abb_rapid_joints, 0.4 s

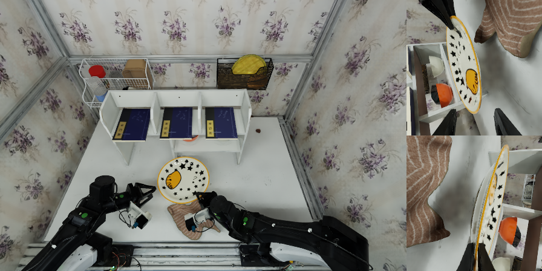R joints 62 61 17 16 19 -82, 190 -48 116, 68 60 -41, 28 30 91, 4. L joints -19 36 20 -18 35 110, 189 136 143, 47 -76 -46, -24 39 -89, 41. Camera -138 -65 864, 65 0 -76, 0 -100 0
T_ROB_R: MoveAbsJ [62.4,60.7,16.9,16.5,19.3,-82.0], vmax, fine, tool0;
T_ROB_R: g_MoveTo 3.7;
T_ROB_L: MoveAbsJ [-19.4,35.9,20.1,-17.8,34.8,110.0], vmax, fine, tool0;
T_ROB_L: g_MoveTo 40.8;

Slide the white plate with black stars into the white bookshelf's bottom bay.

T_ROB_R: MoveAbsJ [62.4,60.7,17.0,16.5,19.3,-82.0], vmax, fine, tool0;
T_ROB_R: g_MoveTo 0.0;
T_ROB_L: MoveAbsJ [-21.7,39.9,16.8,-5.9,32.9,107.5], vmax, fine, tool0;
T_ROB_L: g_MoveTo 36.2;
